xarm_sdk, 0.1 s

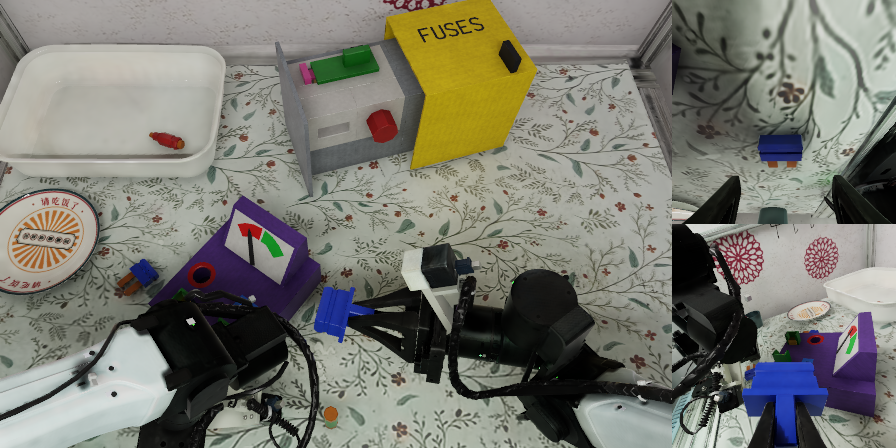R 203 -28 162, 19 98 -10, 94 -21 -28, 12. L 120 201 50, 0 34 -94, -100 0 0, 62. Camera 15 5 708, 49 -1 -87, -1 -100 0
right.set_servo_cartesian([203.1, -28.1, 162.4, -109.8, -72.6, 8.0])
right.set_gripper_position(107)
left.set_servo_cartesian([119.8, 201.0, 49.5, 179.9, 19.7, -90.2])
left.set_gripper_position(557)

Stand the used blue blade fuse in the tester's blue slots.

right.set_servo_cartesian([202.9, -28.2, 162.2, -110.0, -72.6, 8.1])
right.set_gripper_position(0)
left.set_servo_cartesian([120.7, 201.0, 45.0, 179.9, 20.1, -90.2])
left.set_gripper_position(563)
